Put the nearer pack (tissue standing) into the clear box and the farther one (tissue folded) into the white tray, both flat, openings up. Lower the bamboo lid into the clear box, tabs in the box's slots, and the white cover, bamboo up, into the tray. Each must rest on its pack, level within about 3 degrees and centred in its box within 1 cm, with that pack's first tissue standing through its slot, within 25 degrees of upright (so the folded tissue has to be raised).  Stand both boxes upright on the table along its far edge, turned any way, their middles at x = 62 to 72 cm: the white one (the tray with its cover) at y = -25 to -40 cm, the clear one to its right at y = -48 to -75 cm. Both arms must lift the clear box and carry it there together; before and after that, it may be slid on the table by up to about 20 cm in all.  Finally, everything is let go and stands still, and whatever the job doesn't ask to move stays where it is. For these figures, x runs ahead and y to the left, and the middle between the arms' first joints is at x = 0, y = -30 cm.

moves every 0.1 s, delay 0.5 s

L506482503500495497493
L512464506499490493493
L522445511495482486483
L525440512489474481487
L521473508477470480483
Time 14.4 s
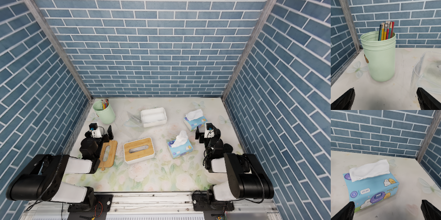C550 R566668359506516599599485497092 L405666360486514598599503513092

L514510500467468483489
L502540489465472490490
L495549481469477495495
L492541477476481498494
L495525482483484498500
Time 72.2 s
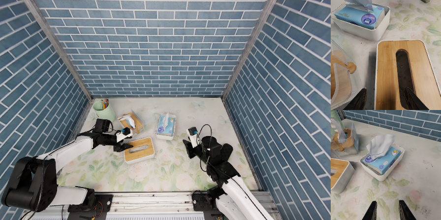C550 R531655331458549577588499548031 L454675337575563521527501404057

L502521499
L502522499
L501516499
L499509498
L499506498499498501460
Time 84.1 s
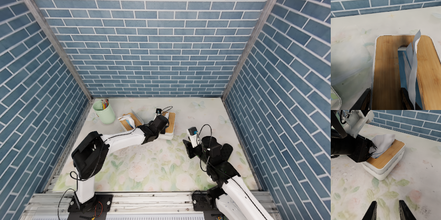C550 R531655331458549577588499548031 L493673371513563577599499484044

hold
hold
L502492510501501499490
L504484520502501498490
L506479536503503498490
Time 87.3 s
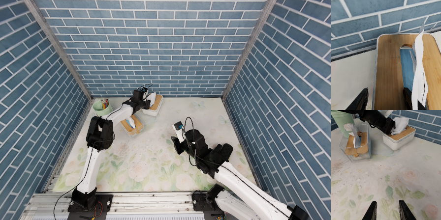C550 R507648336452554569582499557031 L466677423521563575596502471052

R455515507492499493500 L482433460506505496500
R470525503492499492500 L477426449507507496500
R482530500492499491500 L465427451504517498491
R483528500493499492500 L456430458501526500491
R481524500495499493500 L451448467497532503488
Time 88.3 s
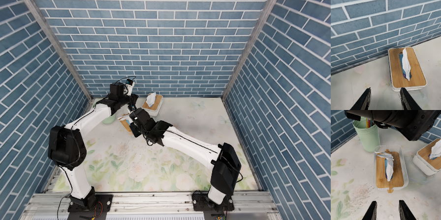C550 R461641348450562561578502562031 L445639405532551580592505460041

R480523502497498495500 L504553475489519497500
R480522503497498496500 L501549480491515497500
R475521509497498497500 L499541483493512496500
R471521514498498497500 L500533487496511496500
R473532517496498495500 L502520490497509495500
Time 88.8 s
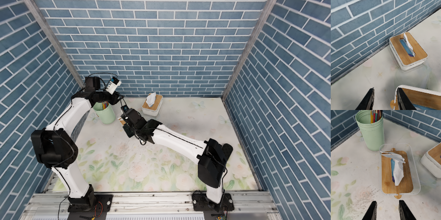C550 R453646349451565558577501564031 L432642399548560564576508436034

R480545516495498492500 L505511491498508495500
R492542509494498492500 L506504491498507494500
R498533501495498493500 L507502491497506494500
R503519498497498495500 L506502490496505494500
R502510500499499497500 L505503490496504494500
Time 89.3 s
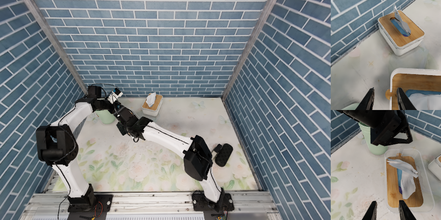C550 R442649355450565558577502564031 L429658395552565555570504429034

R502509500499499497500 L505504490496504495500
R502509500499499497500 L504504491496503496500
R502509500 L504503493496502497500
R501508500 L503502496497501499500
R501508501 L501502498
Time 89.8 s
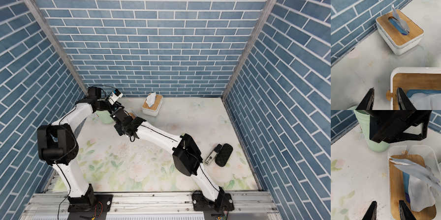C550 R439657357453569555576501565031 L430658395555563555568505426034

R500506501
R500504500
L500498502
R500498500 L500498502
R500498500 L500498502
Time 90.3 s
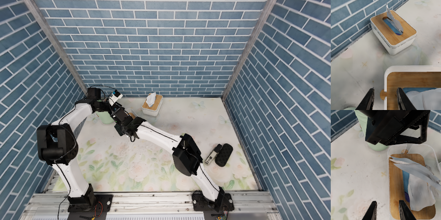C550 R439658357454570554576499565031 L431659392559564550566499425034

R500498500 L500498502
R500498500 L500498502
R500498500 L500498502
R500498500 L499498502
R500498500 L499498502
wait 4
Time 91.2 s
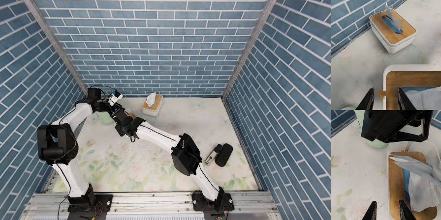C550 R440660357455571553576499565031 L431659392559564550566499425034

R497506504 L502512504
R494514508 L505523507
R492521512 L505529508501501499500
R490528514500501501500 L505531506
R491527511 L506528504
R491522508 L506523503
R492517506 L506521502
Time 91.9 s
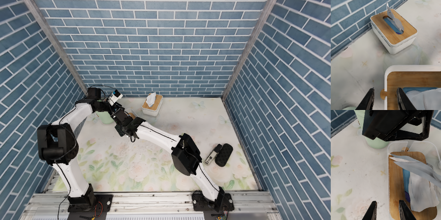C550 R439660357454571554576499565031 L431661394558564551566500425034

R494519504 L506519501
R495523504 L505508500
R497528503 L504498499
R499521501 L503498497
R501512499 L503499497
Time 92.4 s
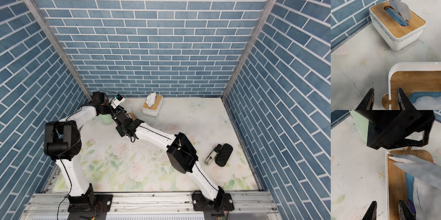C550 R437668361454571554576500565031 L431671396558564550566500424034

R501507499499500499468 L503499497499500499466
R501507499499500499468 L503499497499500499466
R501507499499500499487 L502500497499499500486
R501507500 L501501496
R501506499 L501500496
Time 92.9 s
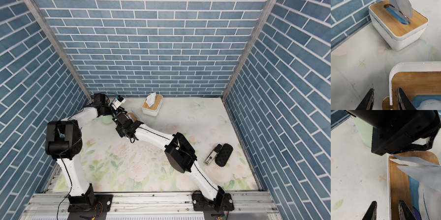C550 R436671362453570554576500565031 L432672396558563551565501424034

R501506499 L501500496
R501506499 L501501496
R501506499 L501501496
R501506499 L502501497
R501506500 L502501497
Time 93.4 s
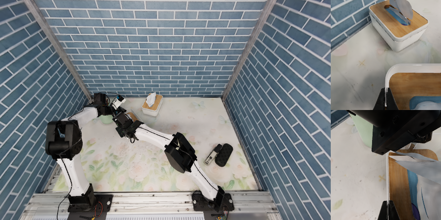C550 R436671362454570555576500565002 L432672396558563551566500425002

R502498500 L502493497
R502489500 L502485497
R502481500 L502476497
R502472500 L502467497
R501474501 L502468498
R501478504 L502468501503501500499
R501482505504501500498 L502471503505501500499
R501483507505501500498 L502471504506501500499
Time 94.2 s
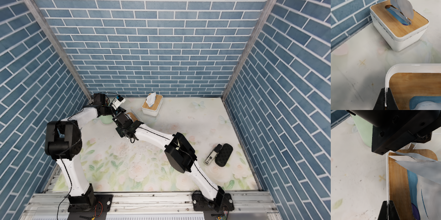C550 R436670361454571553576501565002 L432672396558564551566499425002

R501483507505501500498 L503471505506501500499
R501483507505501500498 L503470505506501500499
R501485507505501500498 L503472505506501499499
R501489506505501499498 L503477504506501499499
R502494504503501499498 L503485502504501499499
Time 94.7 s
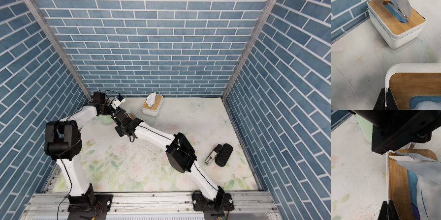C550 R436668360453573550576503565002 L432671394558566548567496426002

R502498502 L504491500
R502500502 L505495500
R503501501 L504496499
R503501501 L504497499
R502501501 L504497499
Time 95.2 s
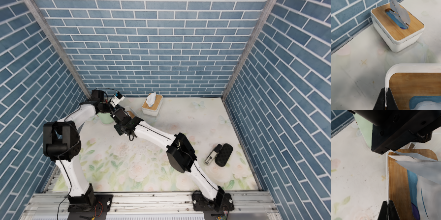C550 R436664361453571553575501566002 L431665396557565551567500425002

R502501501 L504497499
R502502501 L504498499
R502501501 L503498499
R502502500 L503498499
R502502500 L503499499
R501502500 L503499499
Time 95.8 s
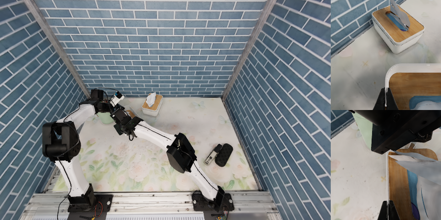C550 R436664361453571553576500565002 L431665396557564551567501425002

R501502500 L502499499
L502499499
L502499499
L502499499
L502500499
R501502500 L502500498
R501502500 L502500498
R501502499 L501500498
R501502499 L501500498
R501502500 L501500498
R501502500
R516485497502497504498 L513493497501497499499
R531468494504494507498 L525485494504494498499
R551463490505489507498 L540483491504489498499
R558460492507484508498 L542483492505484497499
R560471495507481508498 L542493495504481498499
R559480496506480508498 L540502497503479498499
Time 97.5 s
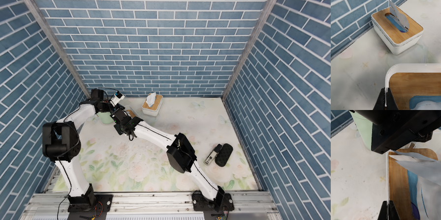C550 R437663361454570555576499565002 L432664396558563551566501425002

R558488498505479507498 L539510498501479498499
R559491499505479506498 L540512498501479499499
R560494504505479505498 L541509503501479499499
R561497507505479504498 L544505508502479499499
R562503516504480502498 L548497518504480498499
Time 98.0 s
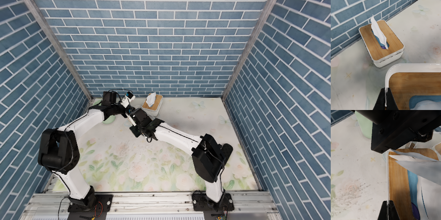C550 R465658353448570549567497574002 L456658388552562559575501434002

R564510522502481501498 L554492527505481496499
R559508537503482500498 L554486538506482494499
R553504548504483500498 L552478546507483492499
R544496562506485500498 L544470556509484491499
R539491567509486500498 L542464559511486489499
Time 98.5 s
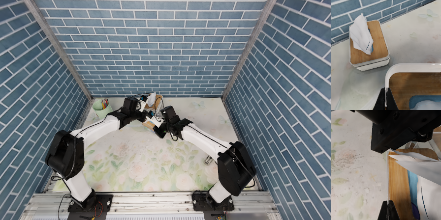C550 R492659352438570535548499588002 L476659384537563568588501452002

R533498558507488499498 L537472550510489489499
R529507549505490499498 L533483540508490490499
R519527526499493500498 L524514523502493494499
R512542511496495500498 L517539511498495497499
R506550501494497501498 L511550503497497499499
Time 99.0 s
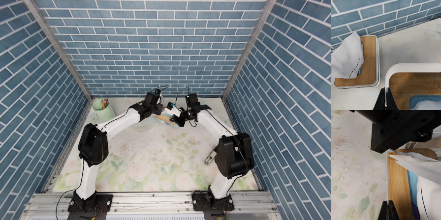C550 R514656371432568526533496594002 L493655400524561575595503468002

R503551500496498501498 L507552504499498500499
R501542505 L506542509502498500499
R501531511504499500498 L505529514506498499499
R500513515506499500498 L504509518509498499499
R500507513505500500498 L503504516508498500499
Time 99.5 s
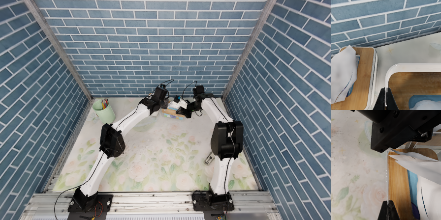C550 R522662379431570519526499597002 L499662407519564575597500475002

R499506511503500501498 L502504515507498500529
R499506511503500501498 L502504515507498500529
R497505510 L499505516508497502520
R495504504 L487509520508494505500
R492503503500499503498 L485509521508493505500
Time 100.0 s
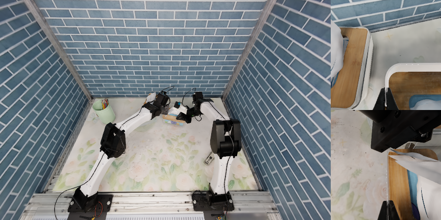C550 R523670377431571515525503597002 L499672404519568571597499475002

R492503503500499503498 L485509520508493505500
R493503502 L484501515507494506500
R495503501 L484494509505494506500
R496503499 L483488502502494506500
R496503499 L481480498501494505500
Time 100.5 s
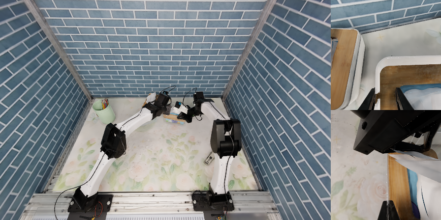C550 R525671380433571519526500596002 L504670403525566570596494471030

R499499510501500502498 L478475485501494505500
R503496522502502502498 L476471472502494505500
R509493533503505501498 L472471455502494504500
R513491538503507501498 L474472447504494503500
R519489540503509500498 L476479453504494502500
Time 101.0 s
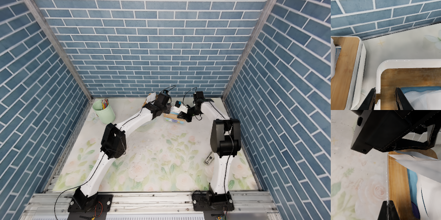C550 R525671381433571520528500596002 L504668405525564573596496471030

R523487541503510500498 L478483463504493502500
R525485539502511500498 L481491483504492502500
R524483538502511500498 L481498497503491503500
R521483533502510500498 L483502504502491503500
R519482529502508500498 L483504505501492504500
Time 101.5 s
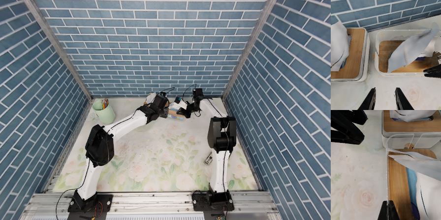C550 R525671394432569525532498595002 L499658385525566571595498469030

R514486518500506501498 L483505504501493504500
R511489510499505501498 L483505504501493504500
R506497494496502501498 L485504504501493504500
R502504484494500501498 L489500503501495502500
R503504484494500501528 L493498502501497502500
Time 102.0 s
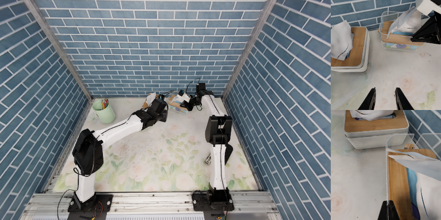C550 R533671410436569535544495590002 L498655380526563573595496470030

R503504485494500500528 L495499501
R502501486494500500520 L497499500
R502497487494500501500 L498500500
R502497487494500501500
R502497487494500501500
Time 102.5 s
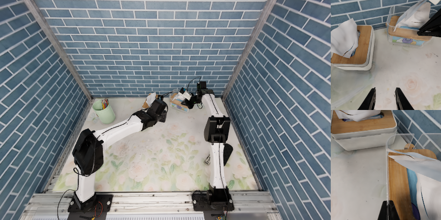C550 R534672413437569537546495588009 L495656381520563575597500475030

R504487487495500501500
R506477486495500501500
R508467485495501501500
R509459489
R515461489
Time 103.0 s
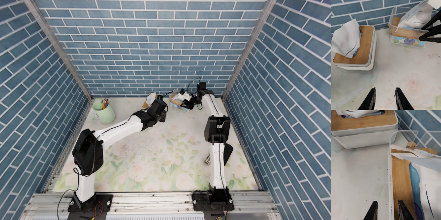C550 R535673412438569536546495589029 L495656381519563575597501475030

R520467485
R534479476
R544475471
R543466472504497502500
R536457476507496503500
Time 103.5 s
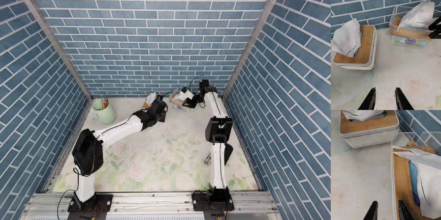C550 R538663409438571534547498588029 L494656381518563575597501476030

R515460483508495503500
R499467489507495503500
R490470495507495503500
R487472497507496504500
R487472498507496504500
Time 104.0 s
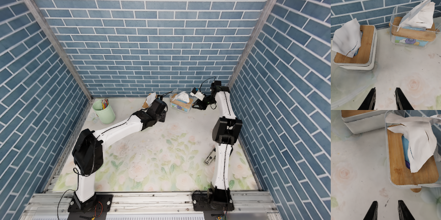C550 R558663400441574531551504586029 L494656381519563575597501476030

R488472499507497504500
R490475499506497503500
R493482500505498502500
R496491500
R499498501
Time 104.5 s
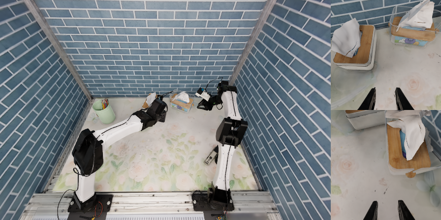C550 R561661398440574531549504587029 L494656381519564575597501475030

R501502501
R501504501
R501505501
R501504501
R501504501
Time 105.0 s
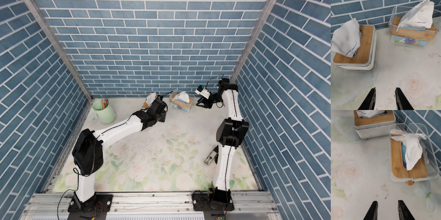C550 R558654397437570533546500589029 L494656381519564575597501475030

R501503501
R501503501
R501503501
R501503500
R501503500
R501503500
R501502500
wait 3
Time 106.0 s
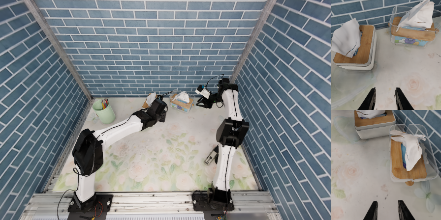C550 R558654398437570533546500589029 L494656381519564575597501475030

hold
hold
hold
hold
hold
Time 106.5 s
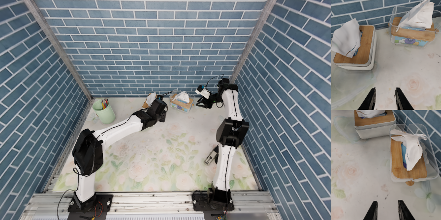C550 R558654398437570533546500589029 L494656381519563575597500475030

done
